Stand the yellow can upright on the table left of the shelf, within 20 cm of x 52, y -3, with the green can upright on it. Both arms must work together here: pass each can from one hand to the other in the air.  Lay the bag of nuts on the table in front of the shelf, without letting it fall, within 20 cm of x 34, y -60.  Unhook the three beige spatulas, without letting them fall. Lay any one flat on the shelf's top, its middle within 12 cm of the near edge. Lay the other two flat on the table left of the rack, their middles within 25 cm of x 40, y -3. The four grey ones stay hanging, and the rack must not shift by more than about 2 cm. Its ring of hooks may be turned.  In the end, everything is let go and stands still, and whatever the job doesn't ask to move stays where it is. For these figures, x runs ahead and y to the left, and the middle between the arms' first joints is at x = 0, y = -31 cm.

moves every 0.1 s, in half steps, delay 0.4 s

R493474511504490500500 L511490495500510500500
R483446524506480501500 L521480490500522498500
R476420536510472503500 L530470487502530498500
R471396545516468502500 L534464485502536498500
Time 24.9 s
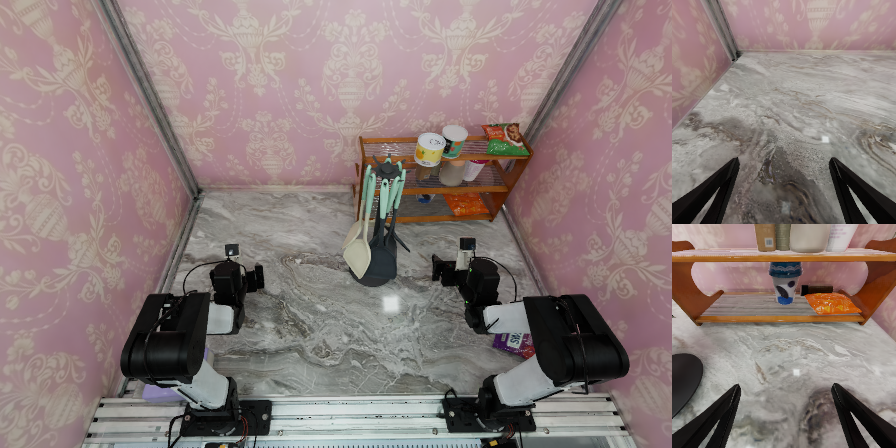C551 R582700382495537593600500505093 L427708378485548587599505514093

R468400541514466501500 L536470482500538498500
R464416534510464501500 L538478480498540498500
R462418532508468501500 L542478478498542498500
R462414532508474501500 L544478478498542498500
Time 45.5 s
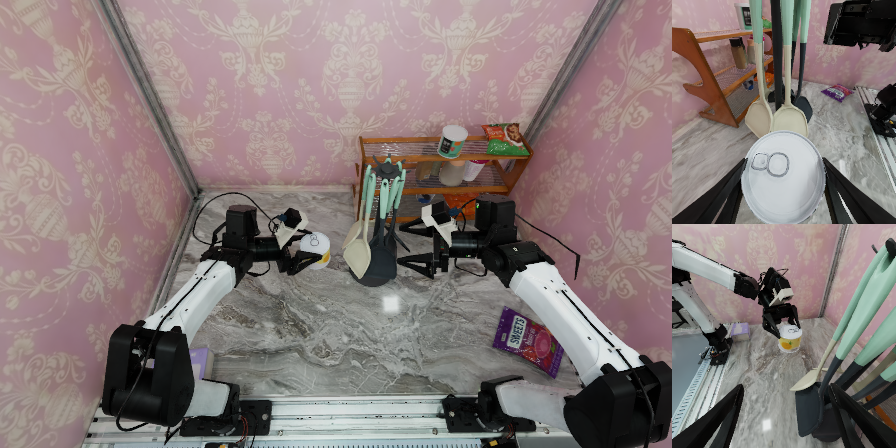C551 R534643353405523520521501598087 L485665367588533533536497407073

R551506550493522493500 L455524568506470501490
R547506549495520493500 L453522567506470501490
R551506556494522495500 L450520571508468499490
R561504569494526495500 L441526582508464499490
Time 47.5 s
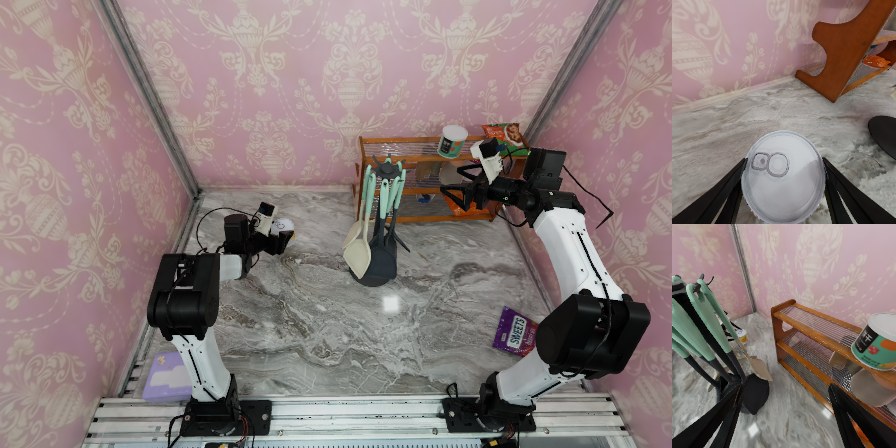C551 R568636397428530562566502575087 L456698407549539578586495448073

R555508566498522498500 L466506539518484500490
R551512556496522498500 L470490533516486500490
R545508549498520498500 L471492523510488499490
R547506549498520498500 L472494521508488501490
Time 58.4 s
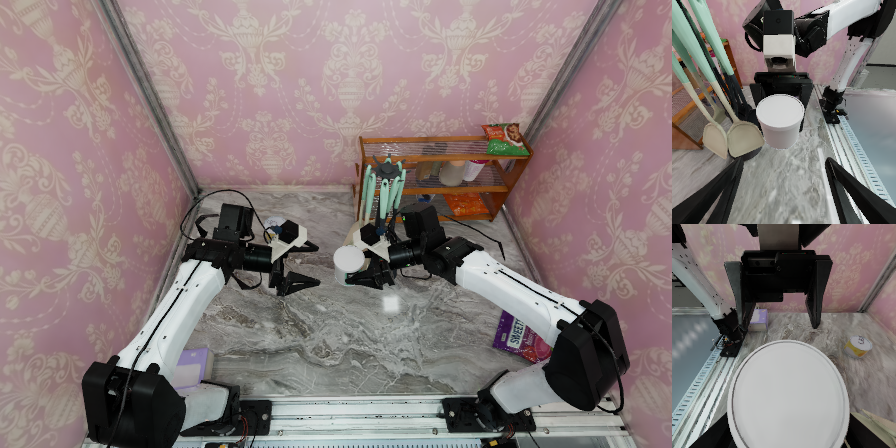C551 R503659345407536495495502600062 L489651343595531506507498400085

R501494492502496504490
R501492492502496504490
R501494492502496504490
R501492492
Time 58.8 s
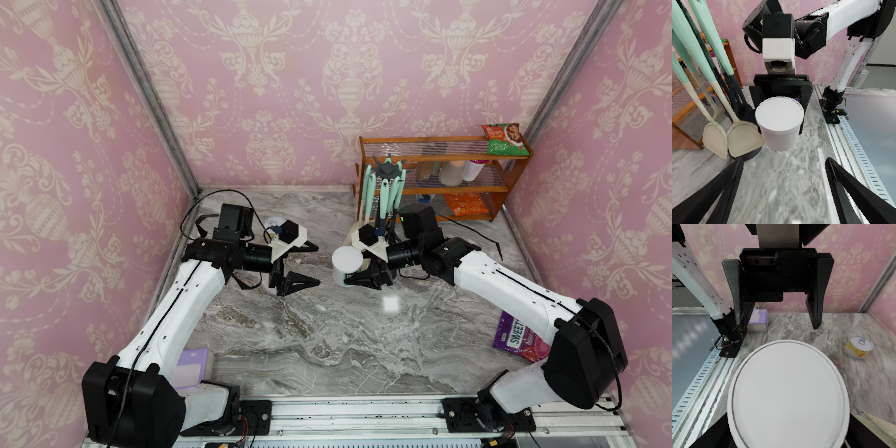C551 R502659345407535494495502600062 L489651343595531506507498400085

R501492494
R500492496
R502492496
R502494498
R502494498
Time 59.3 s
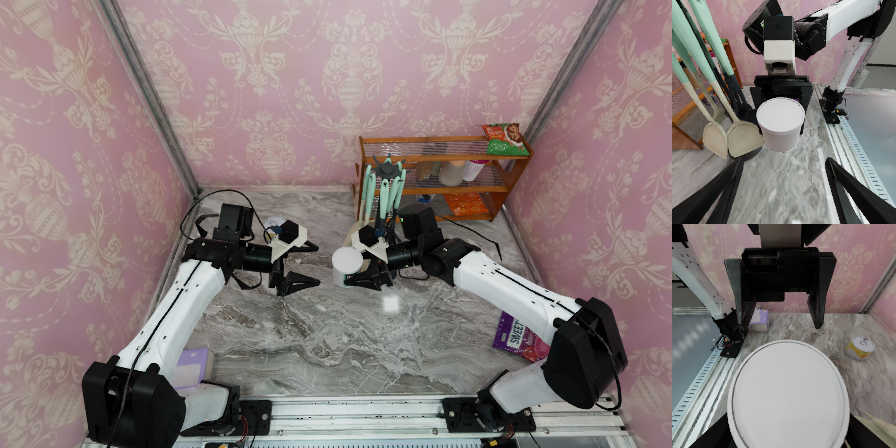C551 R502659344406535493494503600062 L489651343595531506507498400085

R502494498
R502496500
hold
hold
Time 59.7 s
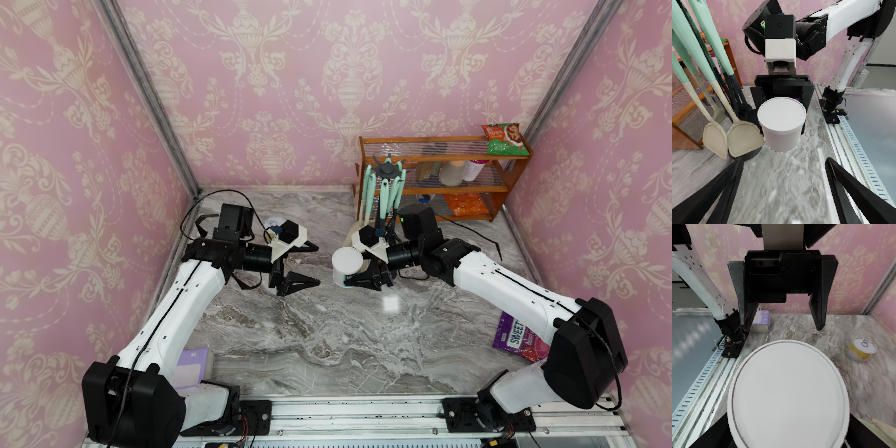C551 R502659344406534493493503600062 L489651343595531506507498400085

hold
hold
L526498503
L548496505
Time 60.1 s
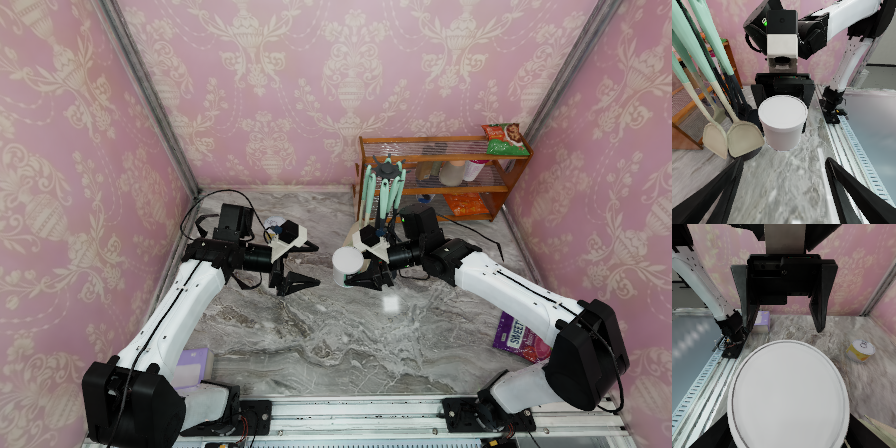C551 R502658344406534493493502600062 L489651343595531506507498400085

L559494510
L543490516502494500500
L534490522502492500500
L528494521502492500500
L528496517500492500500
L521496514500494500500
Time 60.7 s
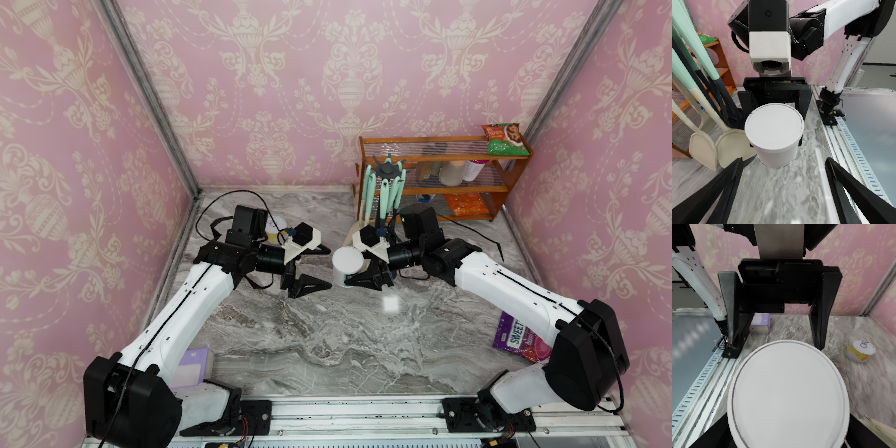C551 R502658344406534493493502600062 L496652342595532502503497400085

L517496514500494498500
L515496514
L517494510
L515494510
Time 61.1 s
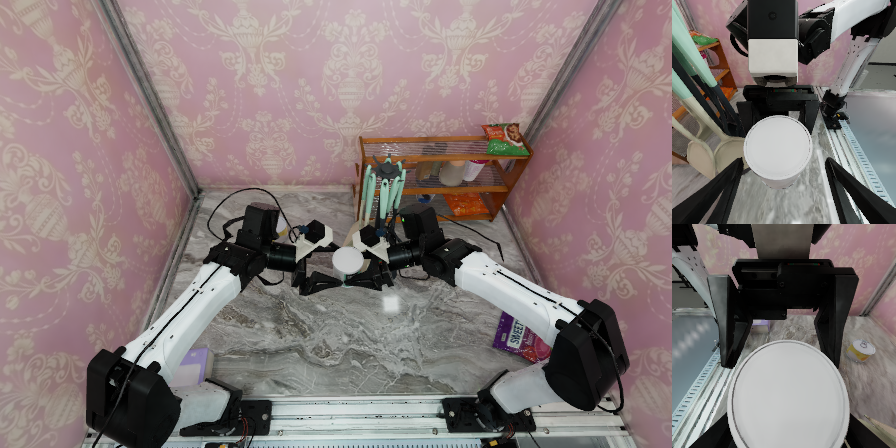C551 R502658344406534493493502600062 L501652343595532504505497400085

L513494509
L511496511
L509496509
L505494509
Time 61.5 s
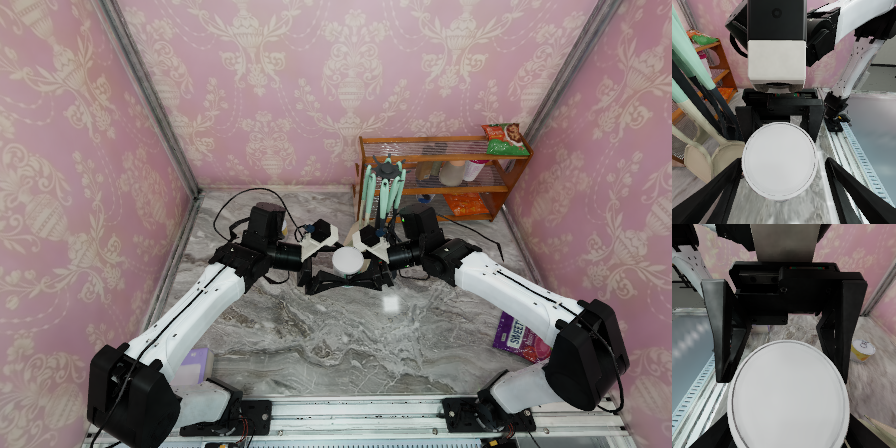C551 R502658344406534493493502600062 L504652343595532504505497400085

L501494508
L501494508
L501494506
L499494506
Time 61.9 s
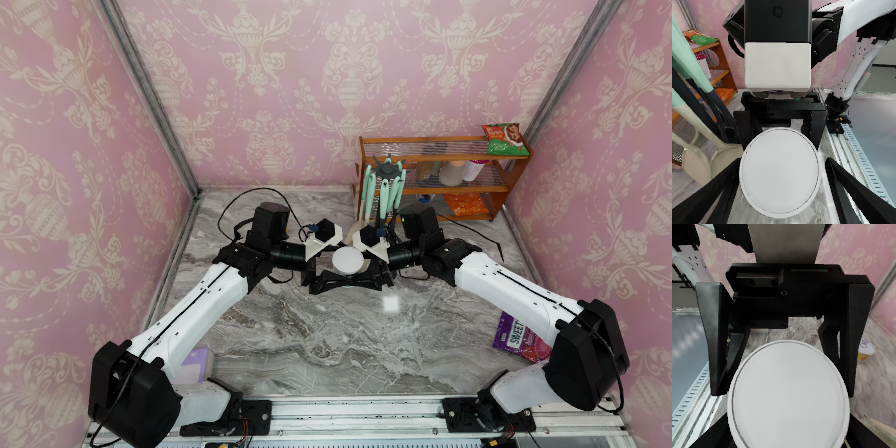C551 R502658344406534493493502600062 L505652344595532504506497400085

L499496506502498500493
L500496504502498500493
L500496502502498500486
L500496502502500500486
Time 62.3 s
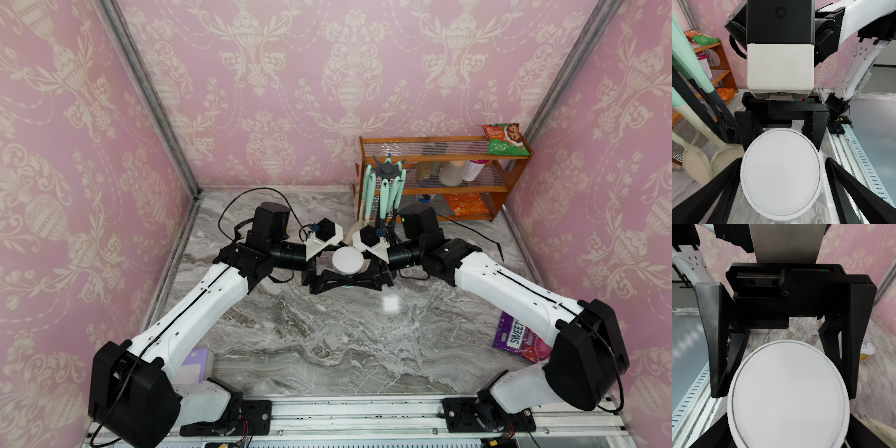C551 R502658344406534493493502600062 L505652344595532505506497400085

L500496500502500500486
L500496500502500500486
L500496500502500500486
L500496500502500500486
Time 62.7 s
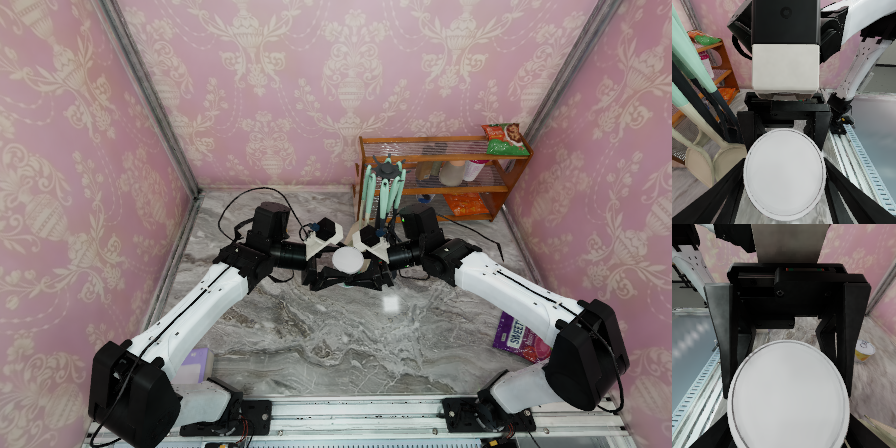C551 R502658344406534493493502600062 L505652344594532506507497400070

L500496500502500500493
L500496502502500500493
L500496500502500500493
L500496500
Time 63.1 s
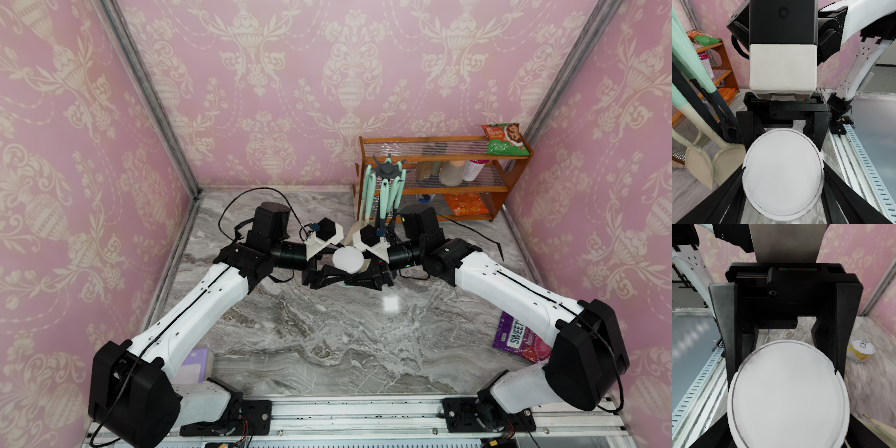C551 R503658344406534493493502600062 L506652344594532506507497400065

L500496500
hold
L500496502
L500496500
L500496500
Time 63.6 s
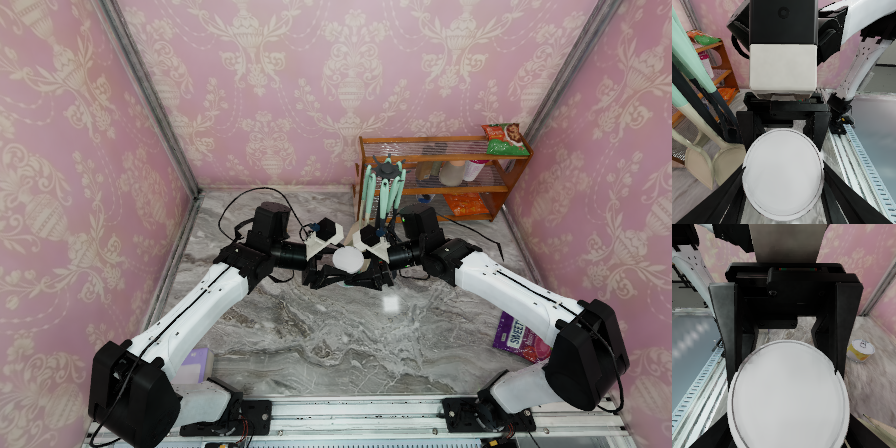C551 R503658344406534493493502600062 L506652344594533506507497400065

hold
hold
hold
hold
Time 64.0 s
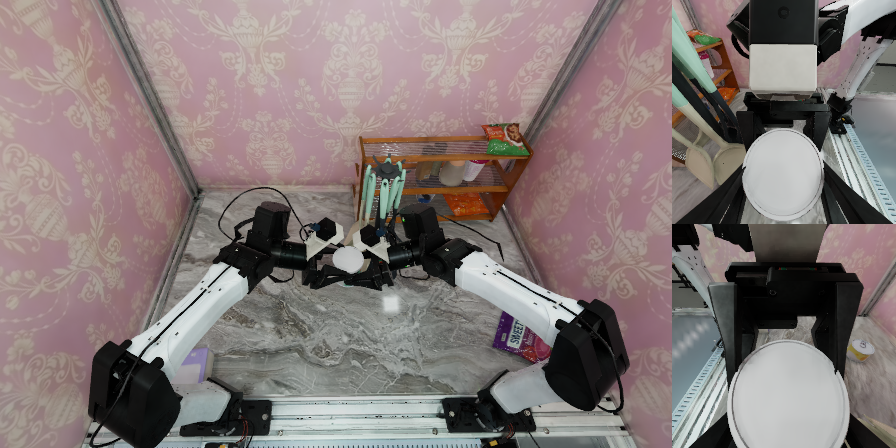C551 R503658344406534493493502600062 L506652344594533506507497400065

hold
hold
R500500498500500500523
R500500500500500500523
R500500500500500500516
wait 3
R530502501 L474498501500498498490
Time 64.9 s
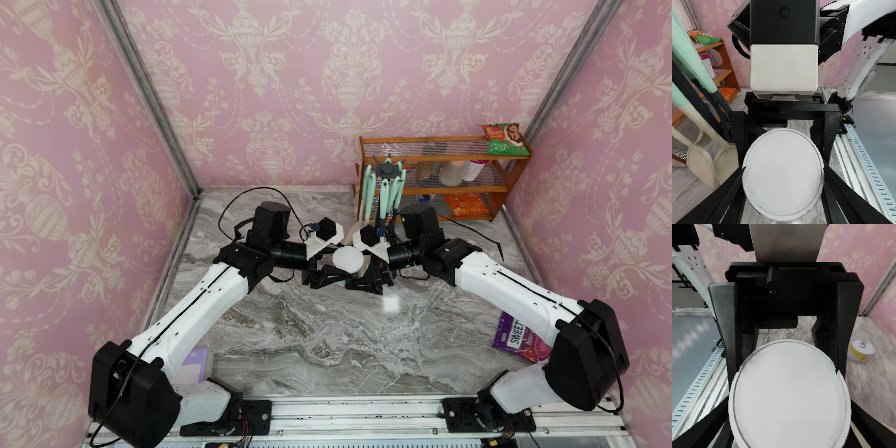C551 R503658344406534493493502600084 L505652345594533507508498400065

R560502504 L447498505500494498490
R572504501500502500500 L436498501498494498490
R578484500500508500500 L441510504498488498490
R575468496500510500500 L455522505496484498490
R577456498498514500500 L459536512492478499490
R576450504498518500500 L459538524492472499490
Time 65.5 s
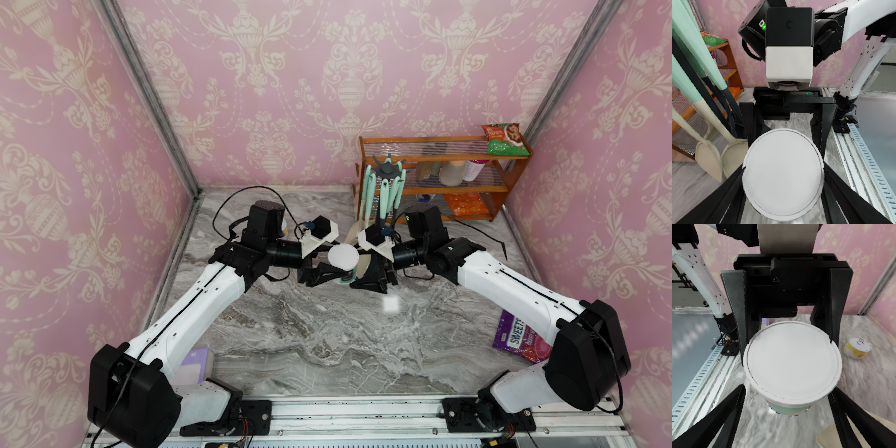C551 R507659346406533494494501600084 L501651347594533510511499401065

R570440507498520500500 L458536534494468499490
R567430509498522500500 L458534536496466500490
R548444503498516500500 L469528529496472498490
R548446503498518500500 L469526531498472498490
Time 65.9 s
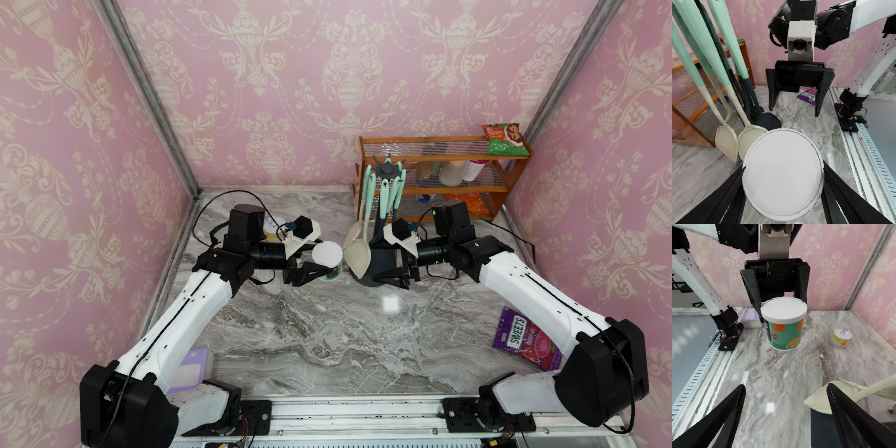C551 R519656348406533502503501600084 L494652349593532519520500402065

R554448504496520500500 L464528533498470498490
R565438511496526500500 L458532540498466498490
R552446505498520500500 L465526531496472500490
R548448505498520500500 L464524533498470498490
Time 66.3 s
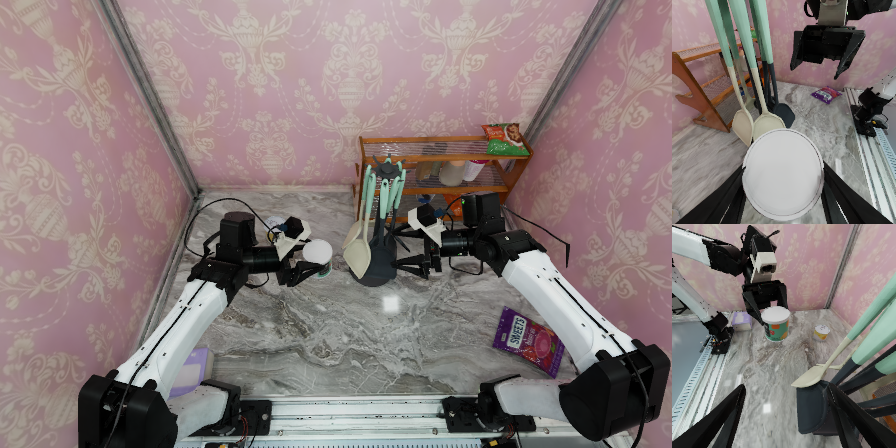C551 R529647352407533514515500599084 L488656353589533531533499406065

R553452510494522499500 L460526534498468498490
R567444517496528500500 L452534539498464498490
R551456511496522500500 L460528532498472498490
R549464515494522501505 L458526534500470498490
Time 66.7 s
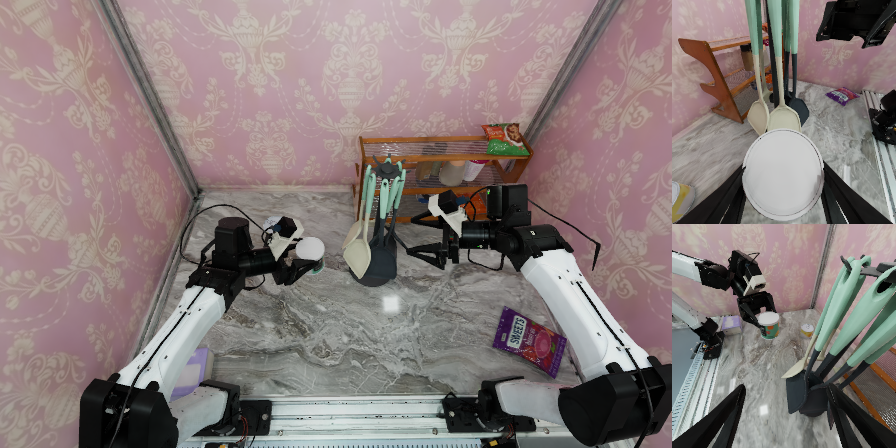C551 R538640355409533525526499597084 L484659357584533543545499411065

R554466522492526501505 L454528537500468498490
R567458533492532501500 L445536543500464498490
R551468527492524499500 L454528533498470498490
R551478533490526499500 L452530537500470498490
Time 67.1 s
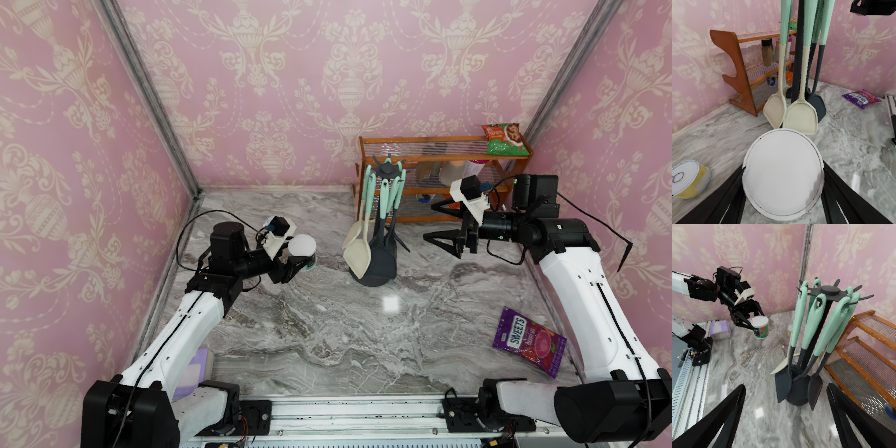C551 R547632358412532536537498593085 L478663362578533553557499418065

R556484540488530499500 L448536541498468498490
R571480552490536501500 L437546548498464498490
R554484540492528499500 L450540537496470498490
R554486544494528499500 L446538539498470498490
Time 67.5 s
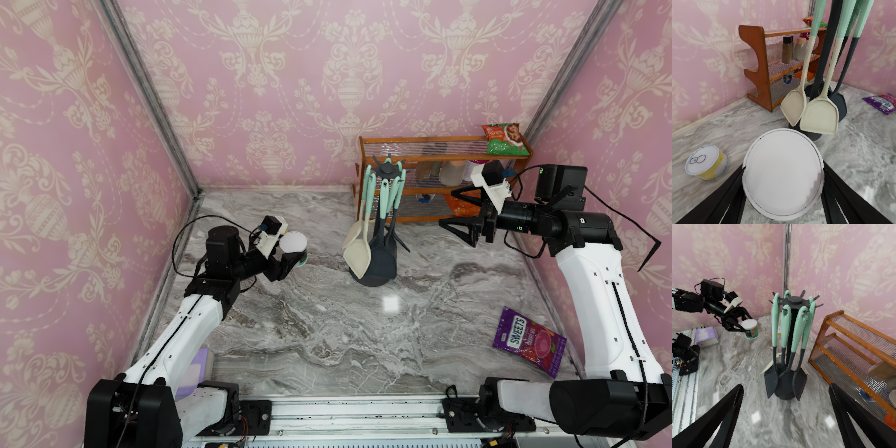C551 R555626363417531547548497588088 L472665367570533564568500426065

R557486552494532499500 L441536542500468498490
R572482566496538500500 L429544549500464498490
R557484554498530500500 L442540536500470498490
R556484558500530500500 L442536536500470498490
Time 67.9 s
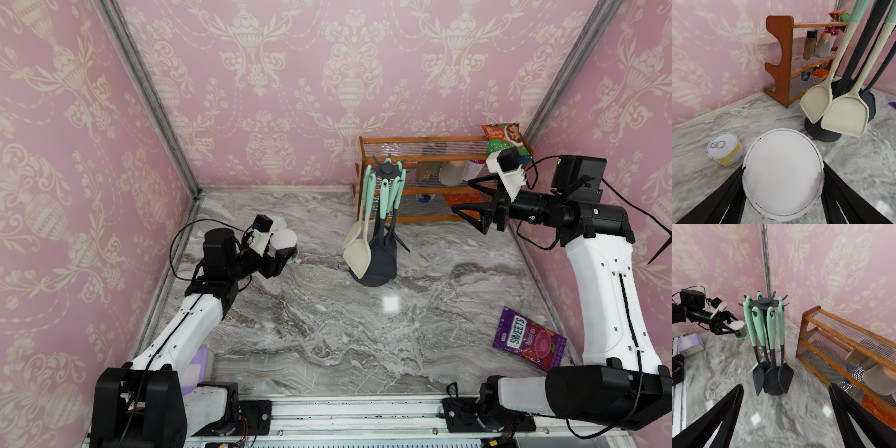C551 R564623369424532556559499581088 L465670372561534572577499436065

R558484562500532500500 L438534540502468498490
R569482573502538498500 L427540547502464498490
R558484560502532498500 L440536536502470498490
R558486562502532498500 L462522518502480498490
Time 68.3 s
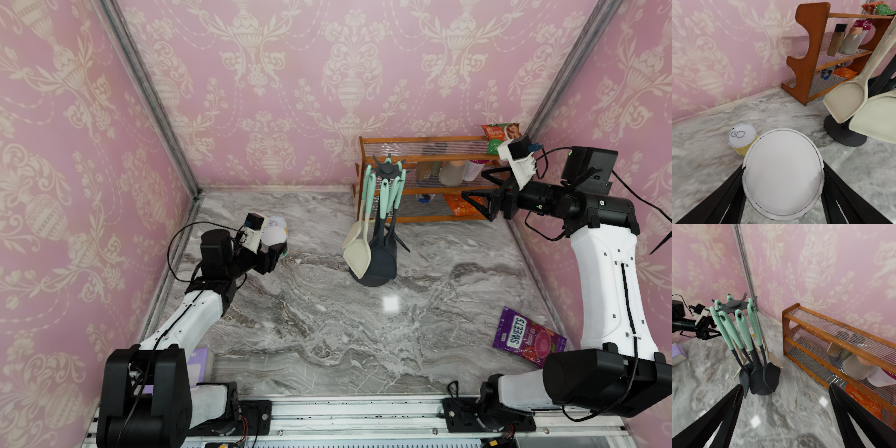C551 R572622377432533565569502572088 L457675378550534579585499447065

R561486569502534498500 L479508506504488496490
R570486580504538498500 L486506501502492496490
R560488563504532498500 L486510499500492496490
R560490564504534498500 L486512499500492498490
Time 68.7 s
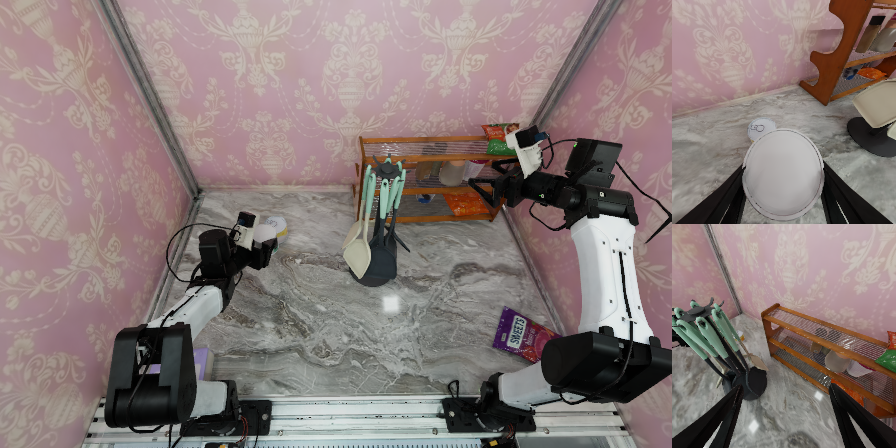C551 R579622385441534573578502562088 L449680385539535585591499458065

R563486569504536498500 L488514499500492498490
R570484580506538499500 L490512499500494498490
R560488564504532498500 L494508499
R562492565504532498500 L496504500
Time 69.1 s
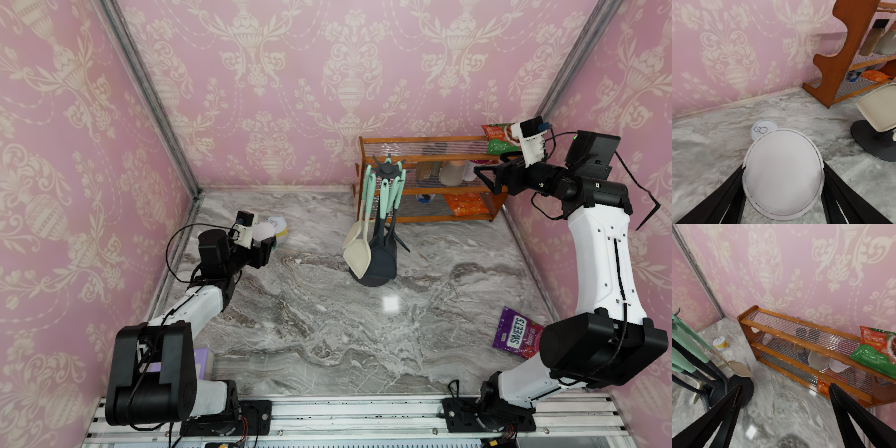C551 R586623395451535580585503552088 L448679385538533586592500460065

R565488567504536498500
R572484578506540497500
R560488563506532499500
R560490563504534498505
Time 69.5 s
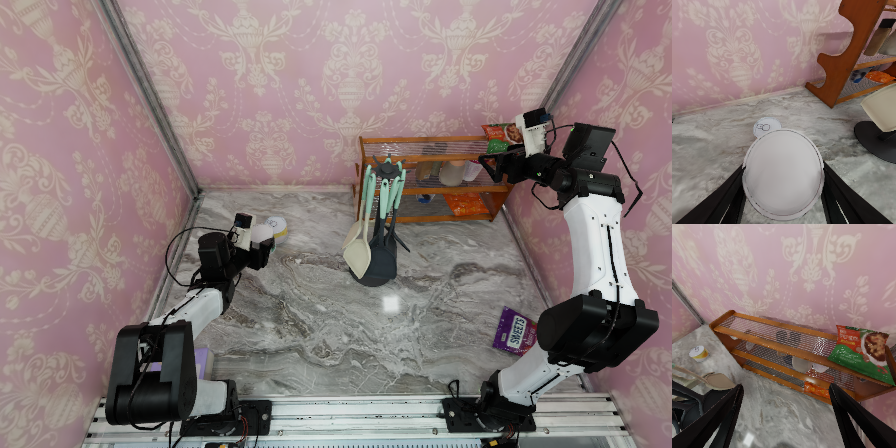C551 R593624405461535585591502541088 L447680385536533587593499462065

R564490565504534498505
R567486573506538499500
R558494558504532500500
R553498550502530500500
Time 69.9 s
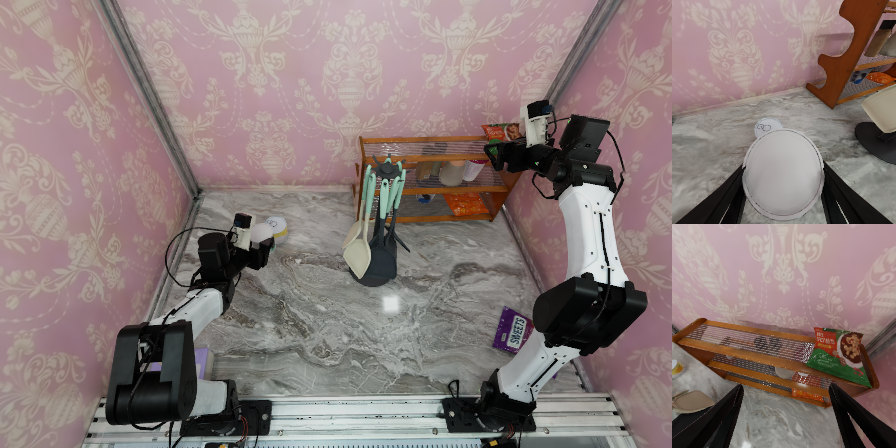C551 R600625414473536589596502528089 L447680385536532588593499463065

R548492543504528500500
R544488541504526498500
R537496534502522500500
R531500527500520500500
